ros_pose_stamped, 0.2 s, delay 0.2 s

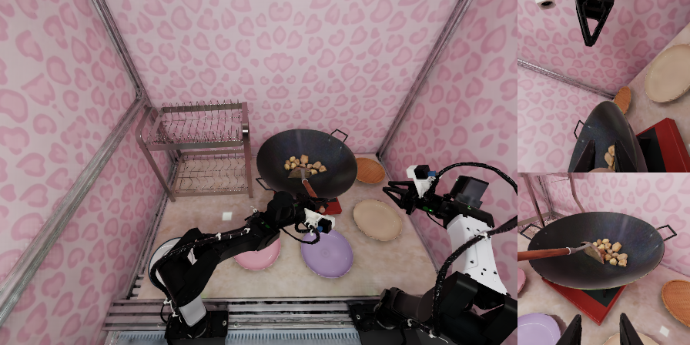R 319 -347 290, 75 59 -28, 62 -79 -2, 30. L 294 -133 253, 36 -93 -10, -44 -8 -89, 18. Camera -96 80 871, 66 0 -75, -3 -100 -3
right_pose: {position: {x: 0.3194, y: -0.3466, z: 0.2902}, orientation: {x: -0.758, y: -0.256, z: -0.565, w: 0.202}}
right_gripper: {position: 0.0301}
left_pose: {position: {x: 0.2942, y: -0.1329, z: 0.2534}, orientation: {x: 0.297, y: -0.679, z: 0.671, w: 0.030}}
left_gripper: {position: 0.0184}

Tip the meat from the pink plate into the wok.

right_pose: {position: {x: 0.3193, y: -0.3464, z: 0.2905}, orientation: {x: -0.758, y: -0.256, z: -0.565, w: 0.203}}
right_gripper: {position: 0.0311}
left_pose: {position: {x: 0.3340, y: -0.1346, z: 0.2458}, orientation: {x: 0.322, y: -0.686, z: 0.652, w: 0.001}}
left_gripper: {position: 0.0000}
